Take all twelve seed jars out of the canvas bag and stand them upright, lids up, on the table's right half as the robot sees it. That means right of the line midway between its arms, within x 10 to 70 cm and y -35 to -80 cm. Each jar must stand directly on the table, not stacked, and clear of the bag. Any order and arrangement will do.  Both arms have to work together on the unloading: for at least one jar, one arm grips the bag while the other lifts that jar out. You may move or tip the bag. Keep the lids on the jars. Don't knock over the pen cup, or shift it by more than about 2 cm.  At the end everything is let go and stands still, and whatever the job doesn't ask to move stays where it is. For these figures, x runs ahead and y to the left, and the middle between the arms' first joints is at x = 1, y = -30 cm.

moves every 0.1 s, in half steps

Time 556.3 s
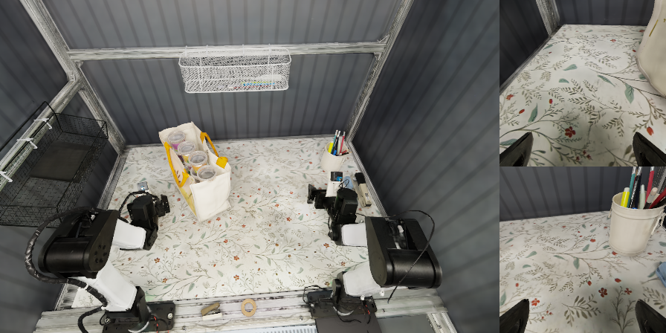C549 R567680380493533594599510504092 L398691372463542583593512536093

L504494494494498498460
L507488490488496493460
L513456487485492489460
L519424491485488485467
L529400490483484481477
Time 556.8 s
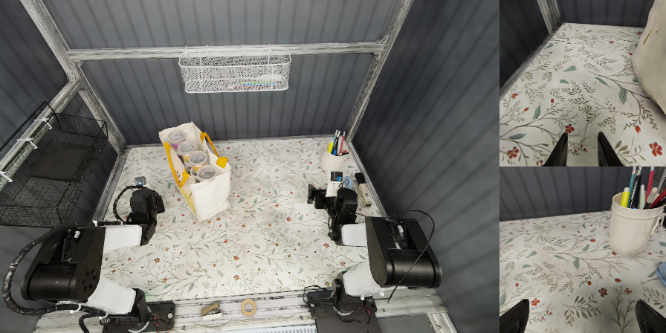C549 R567680380493533594599510504092 L400685371463547580592510537028

L529402482475482479493
L532412472467480478500
L534420464461480478500
L542424464461478478500
L548422467461478478500
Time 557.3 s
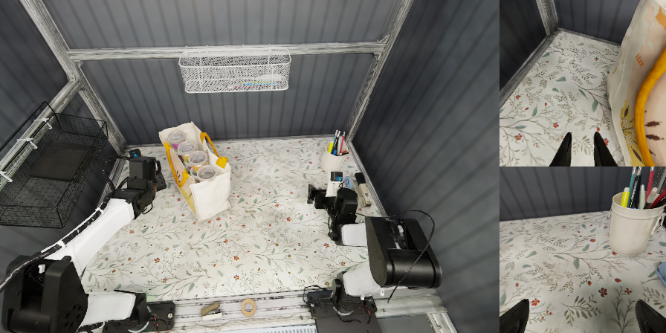C549 R567680380493533594599510504092 L410656374466560573590498544022

L553434475463478480500
L555454481463478482500
L551478483463478486500
L547484484464478490500
L541488488470480492500
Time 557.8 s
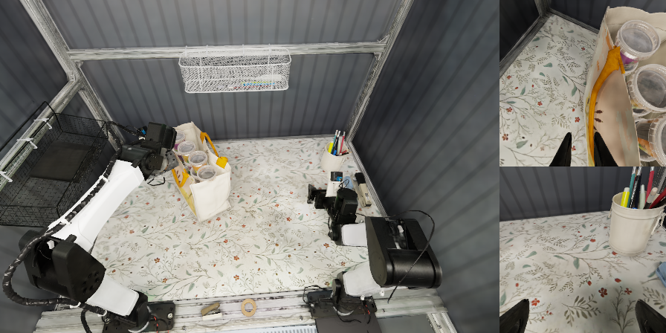C549 R567680380493533594599510504092 L424643378470574560586493551022

L534492492474482497500
L526498491478484499500
L522502495480484501500
L516504495482486501500
L512504497484488503500
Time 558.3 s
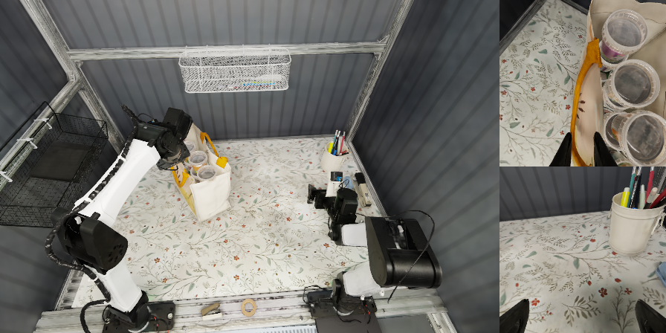C549 R567680380493533594599510504092 L432641381469581550581495558022

L508504494488490503500
L508504494488492503500
L508504494490494503500
L508502496490494503500
L508502496492494504500
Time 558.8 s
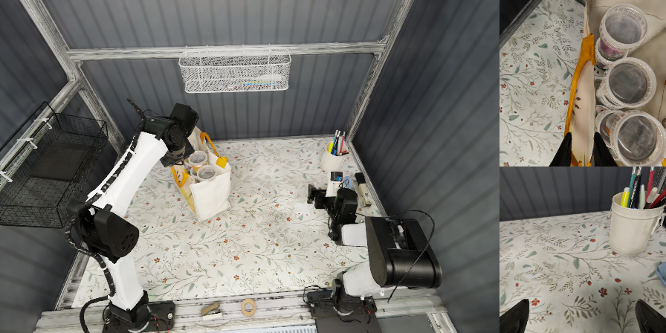C549 R567680380493533594599510504092 L434641382468583545579497561022

L510502499492496504500
L506504496492496504500
L502504494494498504500
L498504492494498504500
L498504492494498504500
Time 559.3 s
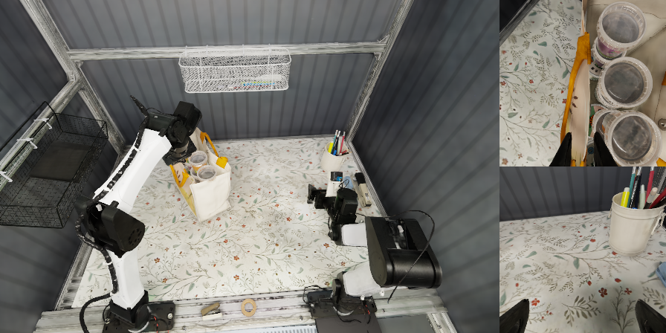C549 R567680380493533594599510504092 L436641383468584544578497562022

L500504492496498504500
L500504494
L500504494
L498502498
hold
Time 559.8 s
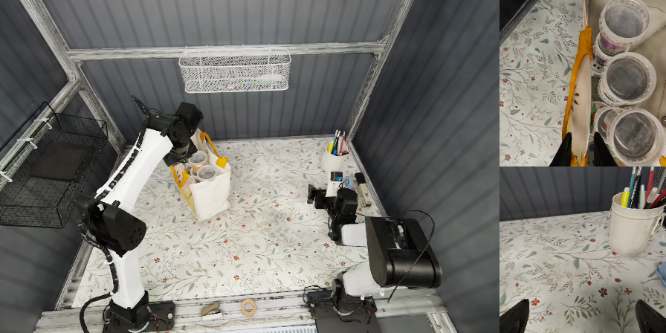C549 R567680380493533594599510504092 L436642382467585542578499562022

L496498502
L496496500
L498496500
hold
hold
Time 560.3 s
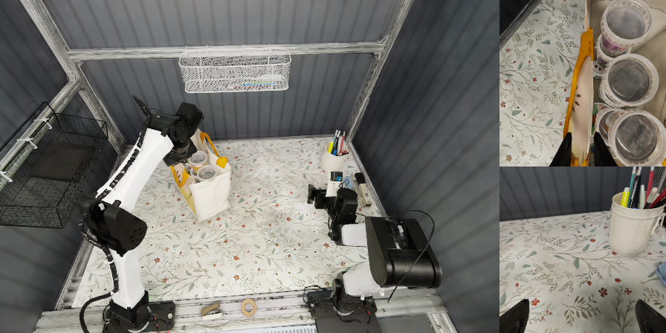C549 R567680380493533594599510504092 L435642382466584542578500563022

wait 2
L499510510502502500500
L499520520502504500500
L497534526
L492540530502506500500
L490540530500506500500
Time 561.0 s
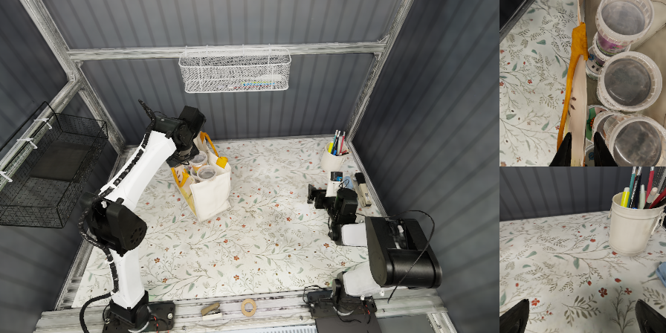C549 R567680380493533594599510504092 L436647385466584542579501561022

L489534527
L489524525
L489528521
L491530518
L491528516
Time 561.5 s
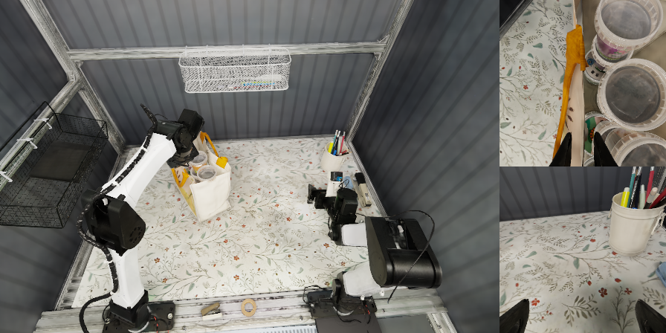C549 R567680380493533594599510504092 L434651388466583543579501561022

L493526514
L493526514
L493528512
L491528512
L493524510496504496500
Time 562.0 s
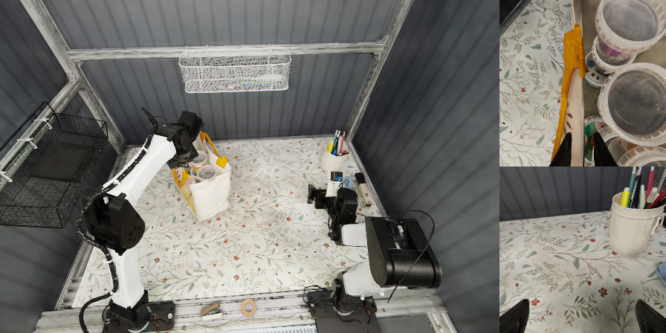C549 R567680380493533594599510504092 L433653389466583544579501561022

L496518508496504496500
L498516506496504496500
L498518504
L498518504496502498493
L498518502496502498493
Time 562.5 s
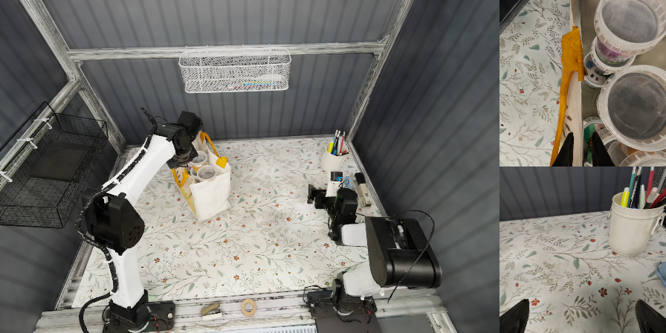C549 R567680380493533594599510504092 L433654390467583544580500560017

L498514502
L500510502
L502506502
L502504500
L502504500498500500495
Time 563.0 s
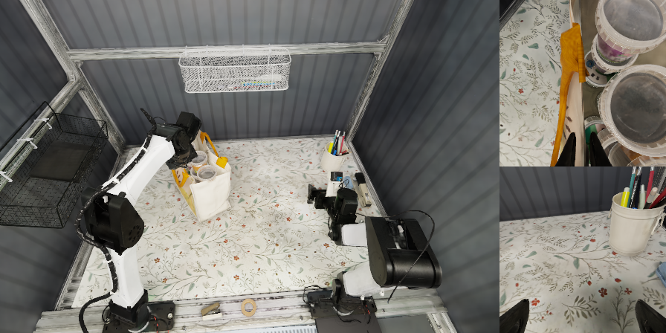C549 R567680380493533594599510504092 L432655390467584543580500560014

L502504500500500500495
L502504502
L504502502
L504500502
L504500502
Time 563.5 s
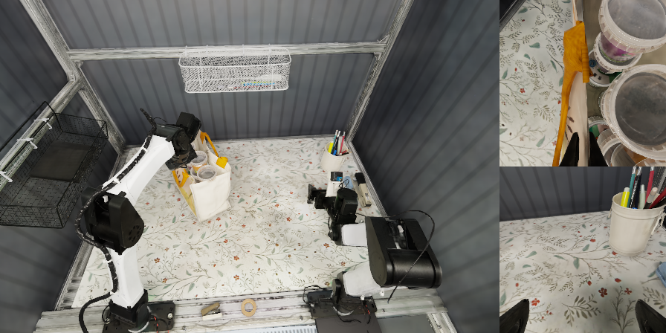C549 R567680380493533594599510504092 L432656390467584543580501560010

L502500502500500498490
L502500502500500498490
L504498504502500498495
L506498504502500498495
L504498504502500498495
L502498504
L502498504
L502498504
L502498504
L502498504
L502498504
L502498504
L502498504
L500498504
L502498504
L502498504
L502498504
L500498504
L500494500500500500495
L500490496
L500476496498500500495
L498464496
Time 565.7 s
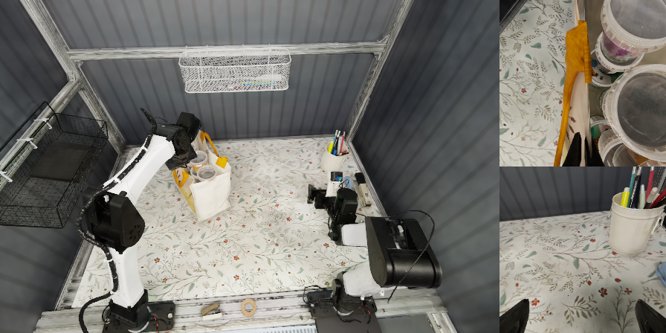C549 R567680380493533594599510504092 L432656390466584541580503560007

L498452494
L499440490
L497434488
L497428488508500498495
L497430486510500499495
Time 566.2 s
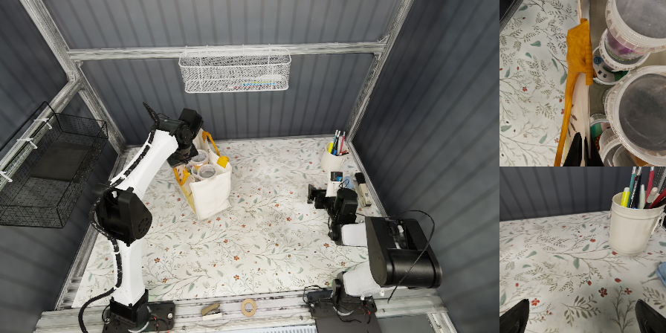C549 R567680380493533594599510504092 L432656391466586537580505560006

L495430486512500499495
L497430486512504499495
L497430486514506497495
L499428484514510497495
L501430482514514497495
L503430480514520499495
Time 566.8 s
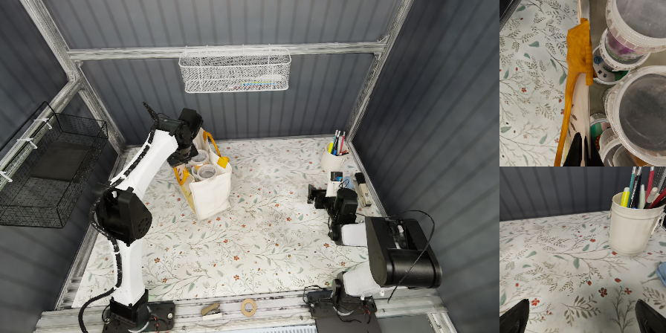C549 R567680380493533594599510504092 L433656392467587538581505558006

L505430478514524499495
L507428476514530499495
L509430474512532497495
L511428473512538497495
L514428471512540497495
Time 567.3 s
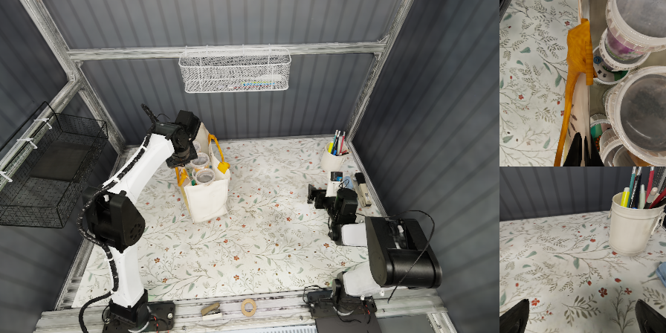C549 R567680380493533594599510504092 L434656390473586543589505545006

L518428469512546497495
L522428467512550497495
L526428467512552495495
L530428468512554495495
L534428468514556495495
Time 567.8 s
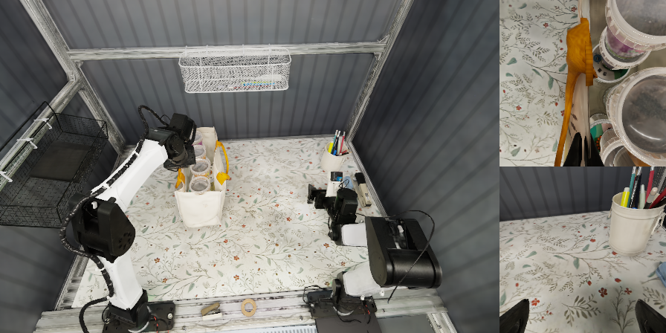C549 R567680380493533594599510504092 L437656388484587547598506521006

L538430466514556493495
L540428464514558493495
L542430464513558491495
L544430464513558491495
L546430464513558491495
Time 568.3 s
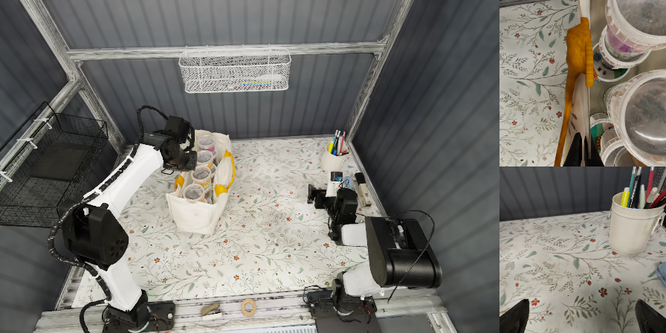C549 R567680380493533594599510504092 L441656385497588548600506495006

L548430461513558489495
L550430459513558489495
L552430457513558487495
L554430455513558487495
L559430451513560487495
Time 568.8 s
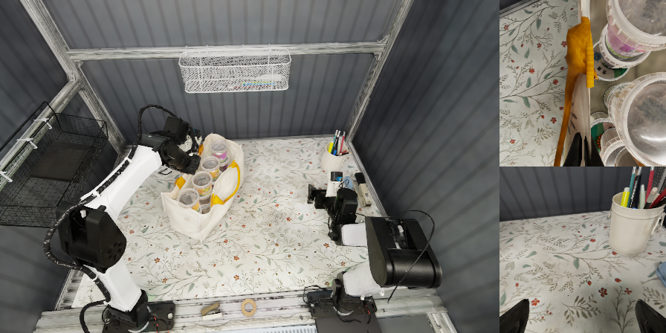C549 R567680380493533594599510504092 L447656383512588545593505465006

L561430449513560487495
L563430445511560485495
L565430441511562485495
L567430440509562484495
L569430438509562484495
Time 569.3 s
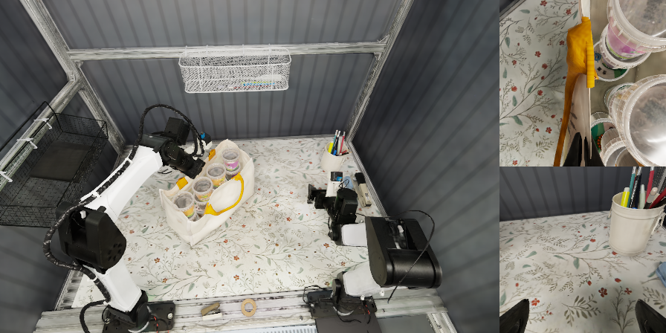C549 R567680380493533594599510504092 L454656379525588539579505439006

L572430434509562482495
L574430434507562482495
L574430434505562482495
L574430434505560482495
L574430434505560480495
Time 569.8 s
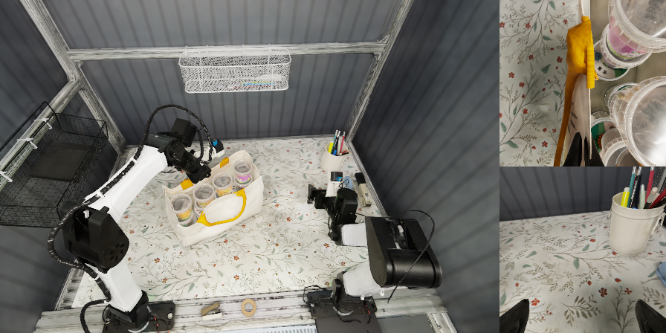C549 R567680380493533594599510504092 L462656373535589530557505418006

L574430432503558480495
L574430428501558478495
L572430428499558478495
L568430426499554478495
L566428423497552478495
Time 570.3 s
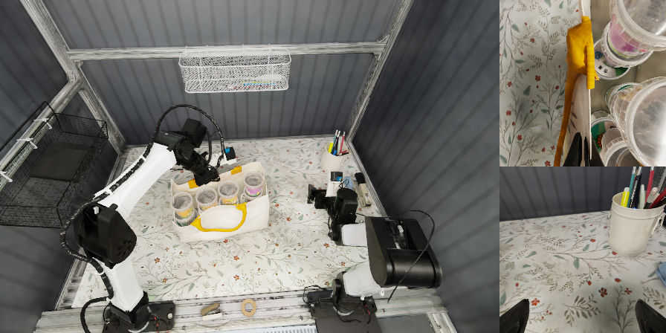C549 R567680380493533594599510504092 L471656368541589518531505405006

L560428423497546478495
L556430423495544478495
L550430425495538478495
L546428426493536478495
L540428430493530478495
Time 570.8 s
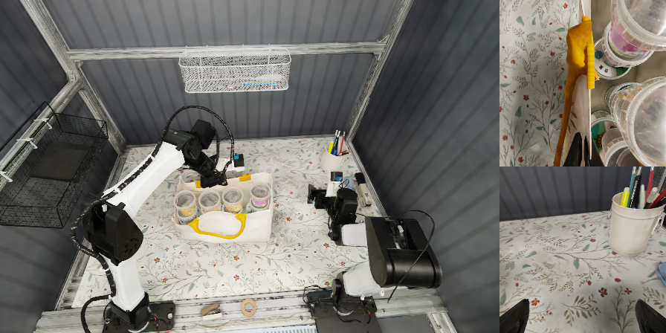C549 R567680380493533594599510504092 L478656364544589510511505401006

L538428432493526478495
L532428434491522477495
L529428437491520477495
L527432443491516477495
L523436445491512477495
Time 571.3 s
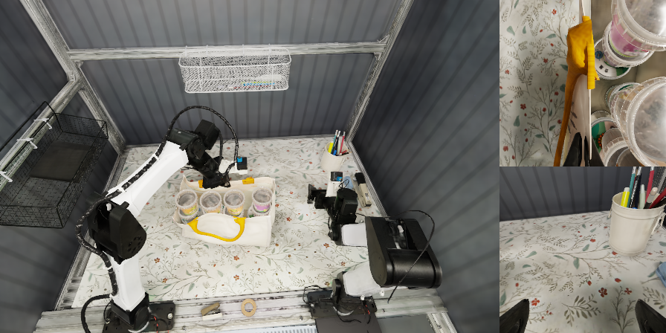C549 R567680380493533594599510504092 L480656363544589506504505400006

L523446445493510478495
L523456447493510478495
L523466447493510478495
L523474447491510477495
L521478447489512479495
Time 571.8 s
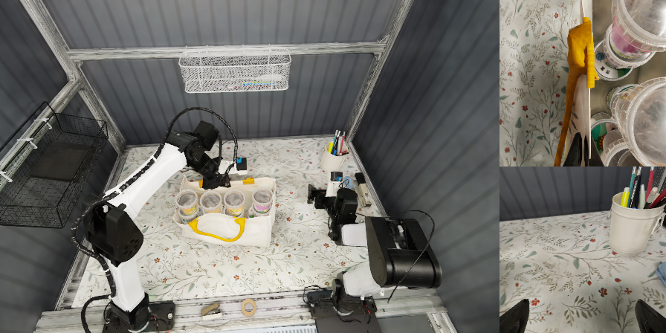C549 R567680380493533594599510504092 L480656362546588508504507400006

L521484447489512481495
L521490447487510483495
L521496447485510483495
L519498447483510485495
L519502447481510487495
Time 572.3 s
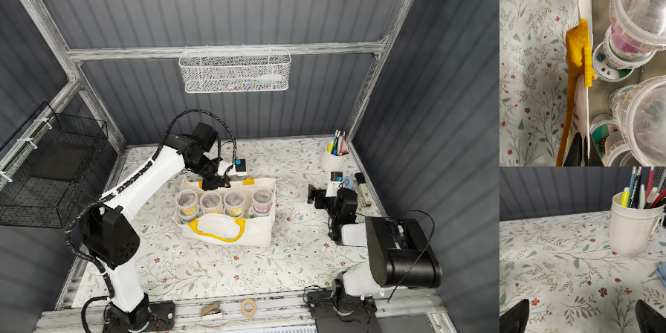C549 R567680380493533594599510504092 L480656362548587510503510401006

L519504447481508487495
L519502447481508487495
L519500447481508487495
L519498447479508487495
L519498447479508487495
L519498447479508487495
L519498447479508487495
L519498447479508489495
L519498447479508489495
L519498447479508487495
L519498447479508487495
L519498447479508489495
L519498447479508489495
L519498447479508489495
L500500500500500500495
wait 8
R491498489492494496487 L502500498500500500514
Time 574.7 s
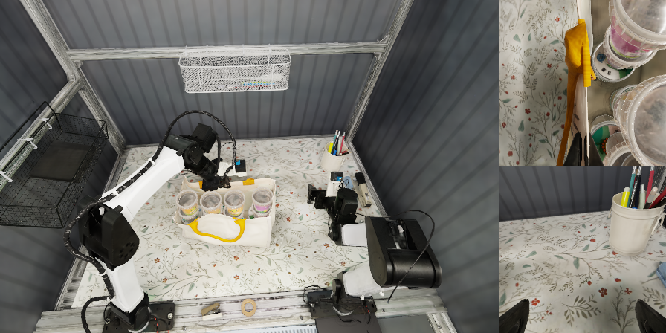C549 R567680380493534594599510504090 L480657362549587510503511401007

R479496481485486489488 L500500498498500500506
R464476470481476481493 L500500496498500500513
R450460467479468477500 L497500488496500502507
R440454463475462473500 L485486485496500504506
R436462457469460472500 L475474479494502504500
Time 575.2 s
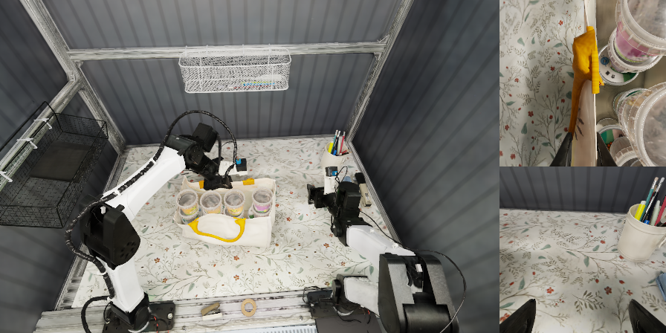C549 R561670376485540590599499517080 L481656364550586511503512401021

R439472451466460470500 L461452476494502504500
R439476447466460470500 L449438473496502504500
R441474443466462470500 L435432472
R441470443468462470500 L421434472496502502500
R443464443470462468500 L414438467498498500500
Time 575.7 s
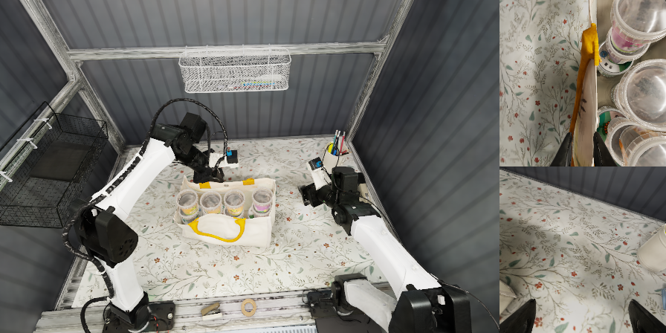C549 R549660369473557578590487541080 L474647364550586512504512401021

R449462443470464468500 L410440465500494498500
R453462441470464466500 L414450455502482496500
R457466444470466466500 L421462450504470492500
R457472442470466466500 L429480444503462490500
R459472442470466464500 L434484454505454488500
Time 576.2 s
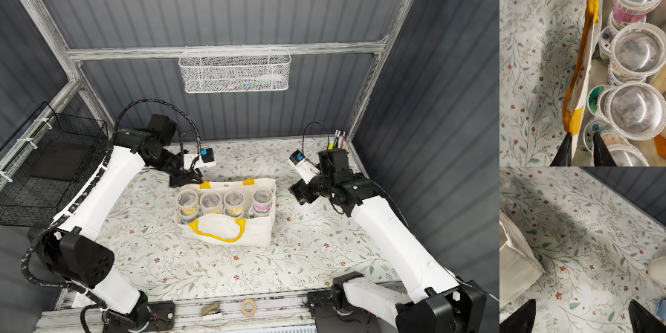C549 R538648362467571562575479563080 L458642358550584521520513403021

R459470444470466464500 L438486467507450488500
R459470444472468464500 L437488473507448488500
R457476446474468465500 L433490474507446490500
R457482446474468463500 L431492474507446490500
R460488454476472463500 L429494474506444492500
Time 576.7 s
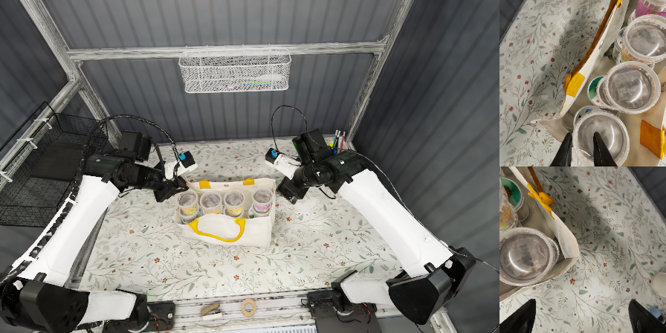C549 R525640356470584545554476581080 L448641351548579539549513414021

R464494458480474465500 L429496472506444492500
R474502463482478469500 L427496472506444492500
R480504467486482471500 L427498472504444492500
R485504473487484475500 L425498472504444492500
R487506477489486477500 L427500472504444492500
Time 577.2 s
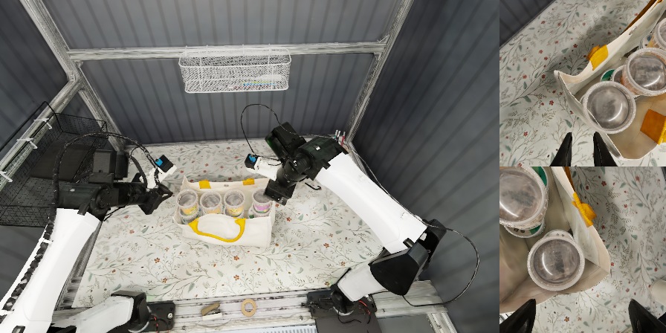C549 R517640352478592534539477589080 L436640345538574555575511434021

R491506481491488479500 L428502470504442492500
R493508484493488482500 L428502470504442492500
R495508486493490484500 L426502470504442492500
R497508486493490484500 L424504470504442492500
R495508488495490486500 L426506468504444492500
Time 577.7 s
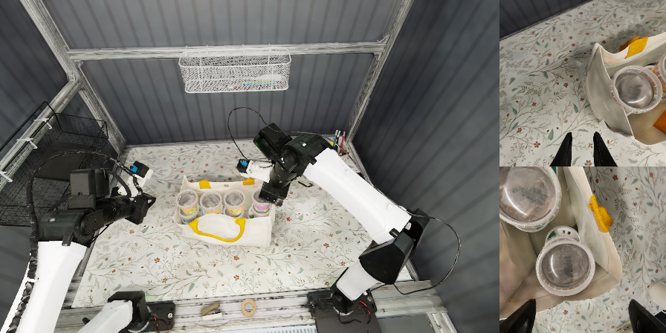C549 R514641350484594529532477592080 L425640340522570567593506463021

R493510488495490486500 L428506468504446494500
R497506488495492488500 L433504470504450494500
R501502490496494492500 L441506473502456496500
R504498492498496494500 L457506480500468498500
R507496490498496494500 L463508482500472500500
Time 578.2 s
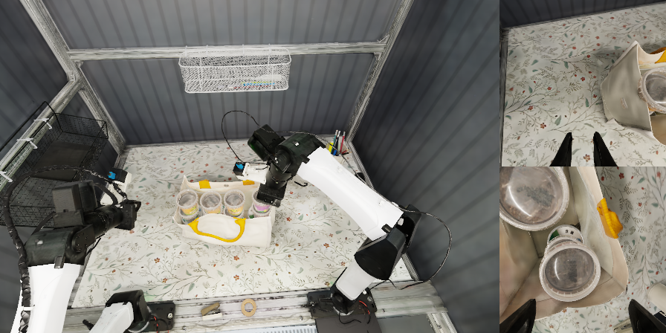C549 R513643350486595527528477593080 L416640335509567574599502486021

R507496490498496496500 L463506480500474500500
R505498490498496496500 L467510482500478500500
R502498492 L469508482500480502500
R502498494 L473508483500480502500
L475508485500484502500
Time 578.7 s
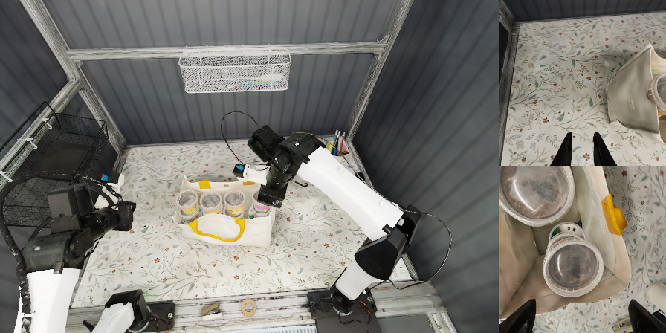C549 R514643349487596526526478594080 L413640334504566575600500495021

L473508483500482502500
L471508482500482502500
L471506482500480502500
L469506480500480502500
L475508483500484504500
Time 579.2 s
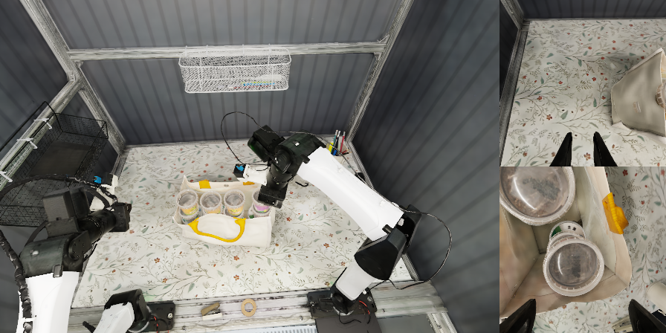C549 R514643349488596526526478594080 L410640333499565576600498503021

L481508485498488504500
L485508487498490504500
L487508487498492504500
L487508487498492504500
L487508487498492506500
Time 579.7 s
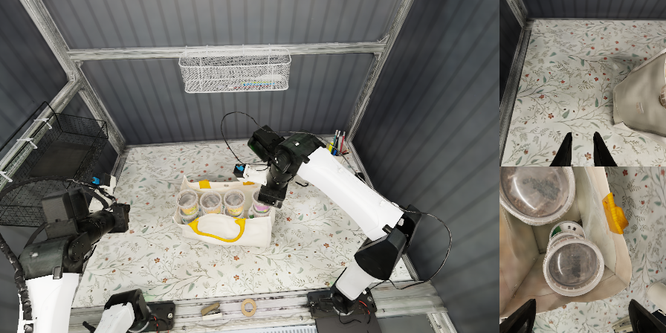C549 R514643349488596526526478594080 L410640333498565576600498504021

L489506489498494504500
L490506491
L496506494
L500504496
hold
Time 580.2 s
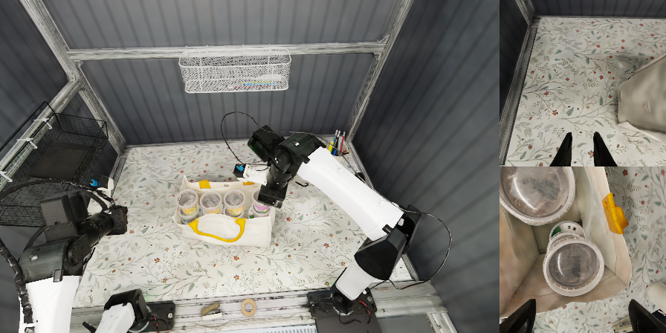C549 R514643349488596526526478594080 L408641331494566575600500508021

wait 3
R496510500496498494500
R492520498491494487500
R486534499489494483500
R484546501487492481500
R488546501489494485500
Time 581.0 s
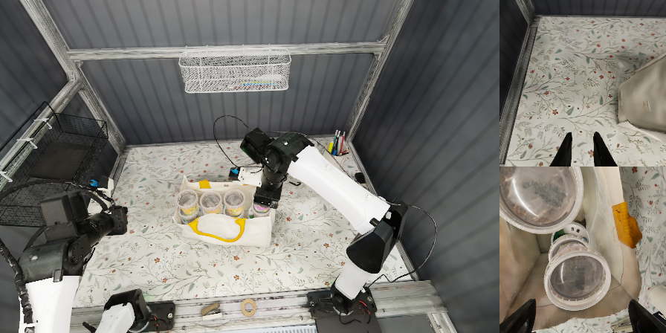C549 R511647349492597522522480595080 L408641331494566575600500508021

R492540504492496492500
R494534504496498494500
R494536504
R494534504
R494532504
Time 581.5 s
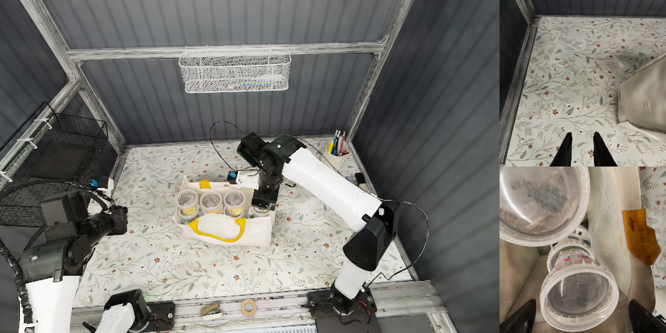C549 R510651350494598521521481596080 L408641331494566575600500508021

R494532504
R494532504
R494534504
R496534504496500496500
R496530502496500496500
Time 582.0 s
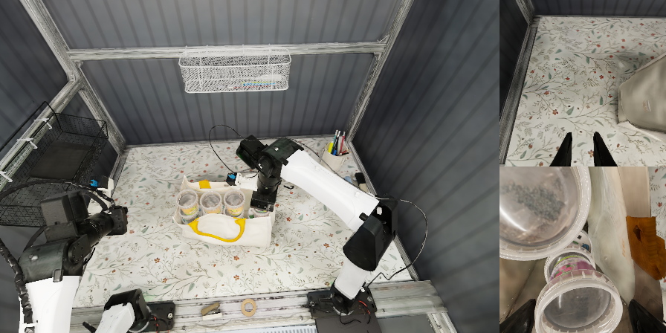C549 R509653351493597521521480596080 L408641331494566575600500508021

R498524500496500496500
R498520500496500496500
R500520498494498494500
R500520498494498494494
R500520498494500494494
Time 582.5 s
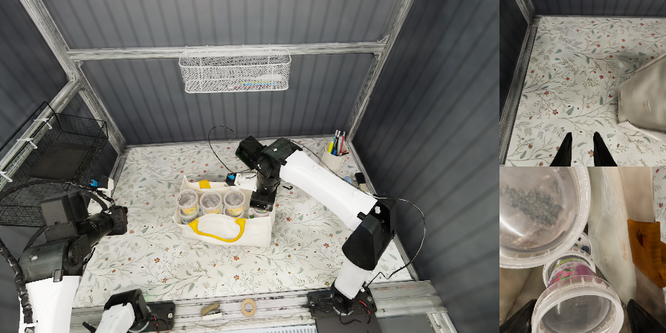C549 R509654351493597521521480596078 L408641331494566575600500508021

R502516498496500496489
R502510496498500496489
R502504496498500498489
R502502498498500498489
R502502498498500500494
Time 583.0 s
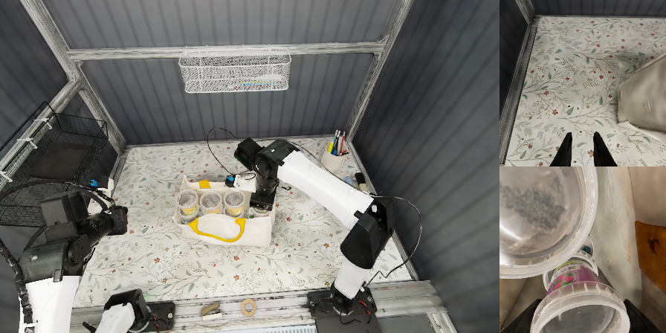C549 R509656351495598520520481596069 L408641331494566575600500508021

R502502498498500500494
R502502498498500500494
R502502498498500500504
R502502498
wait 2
R498492498
R494484496
R490472495
R486460495502500500500
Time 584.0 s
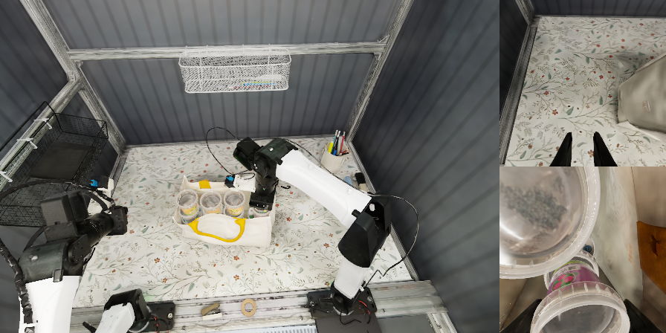C549 R508655351497598518520482596069 L408641331494566575600500508021

R484436495512498509500
R486418493519498515500
R498394496527498521500
R508370500537498526500
R517354519543498528500
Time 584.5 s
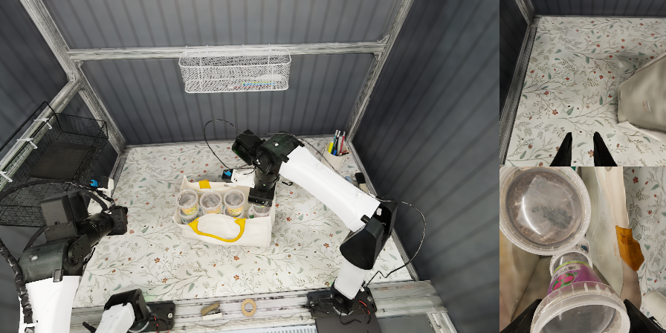C549 R507644350490596526518476595069 L408641331494566575600500508021

R518354537545498528500
R519384559537498520500
R520414575529500514500
R517444585522500507500
R509470591514498505500
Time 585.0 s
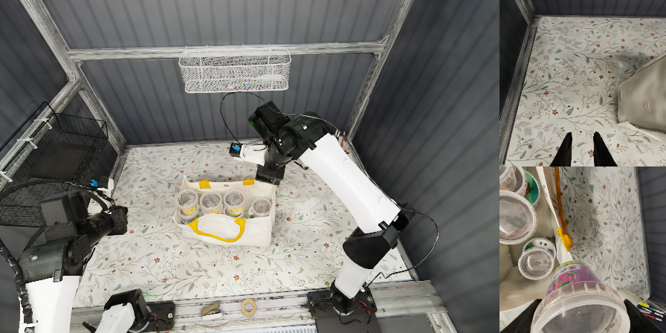C549 R510628361481589542521462590069 L408641331494566575600500508021

R505494588508498502500
R503504584506498502500
R500514572502496502500
R496518570502496504500
R495526564500498504500
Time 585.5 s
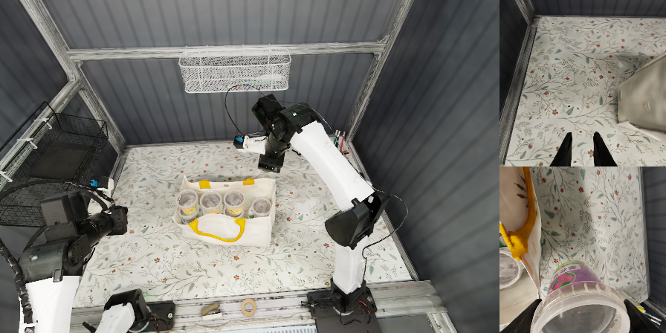C549 R513637376487592537520466592069 L408641331494566575600500508021

R495532562498498504500
R493536560498498504500
R491538558500498506500
R491542554500500504500
R491544552500500504500
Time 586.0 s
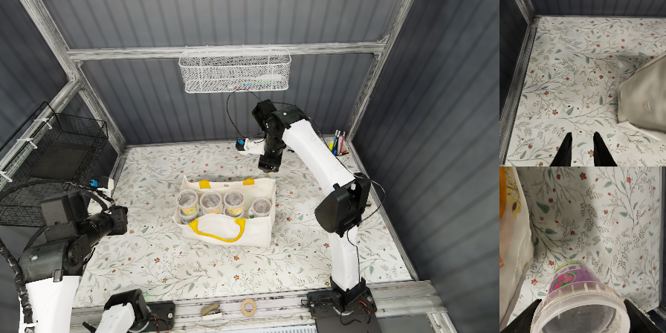C549 R514650384491595529519473595069 L408641331494566575600500508021

R491554548498500502500
R492562546496500502500
R492566542496500502500
R492566540498502502500
R492568534500502502500
